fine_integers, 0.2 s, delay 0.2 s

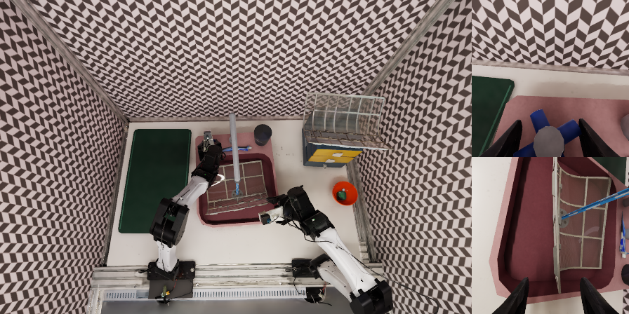R 242 -110 153, 31 58 -75, 86 18 49, 50. L 545 146 111, 88 11 -46, 12 -99 -1, 57. Camera 89 27 1150, 35 0 -94, -1 -100 0
24240,-11044,15278,-16446,-23392,-10672,5047,54517,14609,11084,-26207,-1506,-15888,5729

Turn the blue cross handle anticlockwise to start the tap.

24227,-11050,15250,-16440,-23390,-10693,5098,54128,14908,10999,-24401,-5693,-14592,4266
